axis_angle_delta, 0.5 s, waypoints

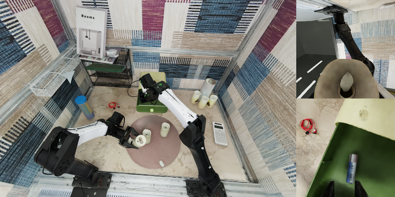R 437 59 203, 45 32 -83, 41 -90 -13, 30. L 162 65 163, -33 -94 -7, 93 -33 13, 52. Camera -99 6 817, 66 3 -75, 7 -100 1

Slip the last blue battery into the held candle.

right position: 1.5 0.0 0.0; rotation: -0.04 -0.81 -0.59 5.1; gripper: 3.0
left position: 0.0 0.0 0.0; rotation: 0.92 -0.28 0.27 0.1; gripper: 1.1
